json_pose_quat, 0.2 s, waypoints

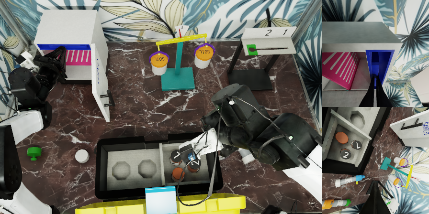R 232 -119 260, 43 32 -84, 71 45 53, 0. L 521 309 219, 96 -27 2, -1 1 100, 4. Camera -3 -2 843, 45 0 -89, -1 -100 0
{"right": {"position": [0.232, -0.119, 0.260], "rotation": [0.117, 0.458, 0.844, 0.253], "gripper": 0.000}, "left": {"position": [0.521, 0.309, 0.219], "rotation": [0.569, 0.558, 0.425, 0.429], "gripper": 0.004}}

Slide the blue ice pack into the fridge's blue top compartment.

{"right": {"position": [0.232, -0.120, 0.260], "rotation": [0.119, 0.463, 0.841, 0.253]}, "left": {"position": [0.524, 0.309, 0.218], "rotation": [0.568, 0.560, 0.425, 0.429]}}
